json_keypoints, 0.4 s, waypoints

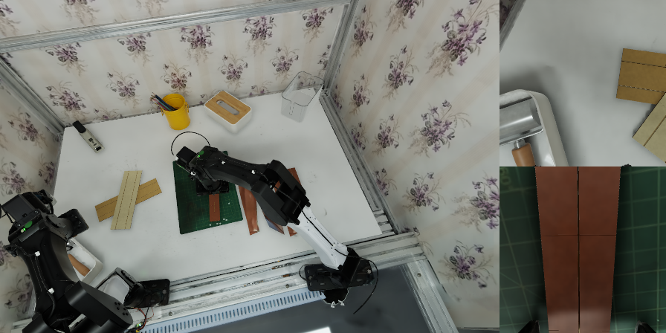R 318 62 17, 12 -1 -99, 1 -100 1, 57. L 186 468 128, 36 30 -88, 55 -83 -6, 45. Camera -96 -36 877, 50 -3 -86, -9 -100 -1
{"right": {"points": [303.6, 63.9, 136.0, 318.0, 100.8, 16.4, 318.8, 23.9, 17.5]}, "left": {"points": [143.2, 431.5, 233.5, 204.2, 441.0, 125.6, 168.3, 495.0, 129.6]}}

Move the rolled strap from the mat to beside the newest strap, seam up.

{"right": {"points": [303.0, 63.7, 135.6, 318.3, 101.9, 16.3, 319.0, 23.9, 17.0]}, "left": {"points": [212.1, 410.1, 231.7, 250.6, 392.9, 113.0, 226.1, 465.0, 119.2]}}
